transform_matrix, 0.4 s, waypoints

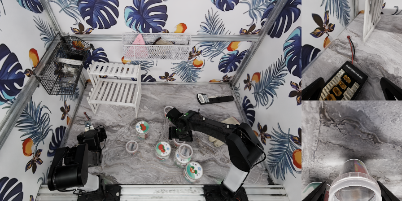R 269 -102 56, 10 -1 -100, -13 -99 -1, 80. L 312 405 59, 80 42 -43, 42 -90 -10, 94. Camera -118 61 892, 62 0 -78, 0 -100 0
right matrix: 0.987 -0.126 0.099 0.269 -0.126 -0.992 -0.006 -0.102 0.099 -0.006 -0.995 0.056; gripper: 0.080
left matrix: 0.429 0.424 0.798 0.312 0.104 -0.900 0.422 0.405 0.897 -0.098 -0.431 0.059; gripper: 0.094

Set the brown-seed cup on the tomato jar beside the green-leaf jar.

right matrix: 0.987 -0.134 0.091 0.265 -0.132 -0.991 -0.020 -0.106 0.093 0.008 -0.996 0.049; gripper: 0.069
left matrix: 0.429 0.427 0.796 0.312 0.106 -0.899 0.425 0.405 0.897 -0.098 -0.431 0.058
